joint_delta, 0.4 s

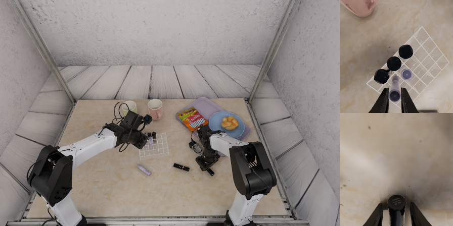R joints 15 102 59 -48 0 -23, 280 -231 13, -2 0 -100, 61 -79 -1, 38. L joints -32 101 74 -31 1 4, 376 72 110, 44 -28 -85, -59 -81 -4, 16. Camera -129 -57 884, 66 0 -75, 0 -100 0

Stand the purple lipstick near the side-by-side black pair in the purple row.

R501502511493499501501 L498514511497498499484
